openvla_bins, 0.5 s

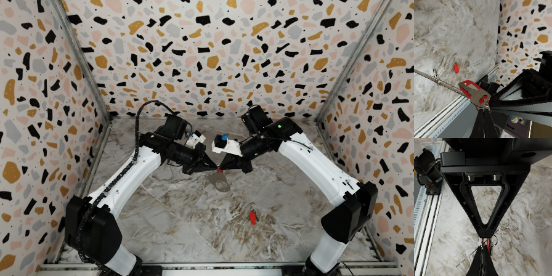R 54 95 732, -71 52 47, -4 -70 71, 2. L 20 94 734, 83 36 43, 56 -55 -62, 2. Camera 875, 2 -64 -77

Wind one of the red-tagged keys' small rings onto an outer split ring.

128 128 128 128 128 128 0 128 126 124 98 116 115 0
